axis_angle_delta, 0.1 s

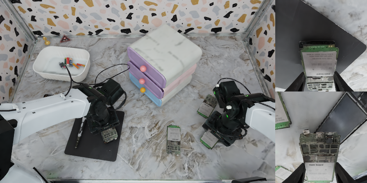R 200 -270 49, -1 0 -100, -70 -72 1, 50. L 228 130 32, 2 -2 -100, 41 -91 3, 50. Camera 7 -5 697, 50 3 -87, 3 -100 -2

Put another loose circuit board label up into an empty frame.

right position: 1.5 -2.9 0.1; rotation: 0.00 -0.07 -1.00 27.9; gripper: 3.9
left position: -0.4 0.2 -0.8; rotation: 0.38 0.79 -0.48 0.9; gripper: 0.8
